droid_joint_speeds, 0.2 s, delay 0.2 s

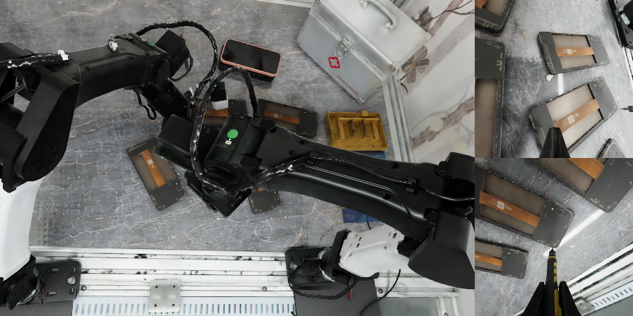R joints 61 93 70 -64 0 109, 138 -46 103, 1 3 -100, -73 -68 -2, 14. L joints -33 129 92 -51 48 51, 287 -30 39, -40 -62 -68, -89 9 44, 0. Camera -8 10 707, 34 -17 -93, -6 -99 15

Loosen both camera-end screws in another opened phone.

[0.02, 0.02, 0.00, 0.01, 0.02, 0.02, 1.00, -0.01, 0.03, 0.02, -0.01, 0.00, 0.04, 1.00]
